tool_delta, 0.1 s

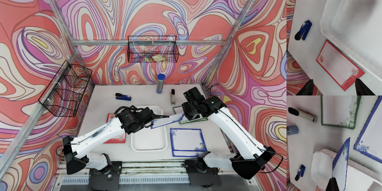R 259 628 384, -4 90 43, 26 43 -87, 1. L -57 644 337, -8 81 57, 46 54 -70, 60. Camera 882, 0 77 64, 100 0 0

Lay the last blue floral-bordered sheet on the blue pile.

R520541493490497511499 L498498499501500500501
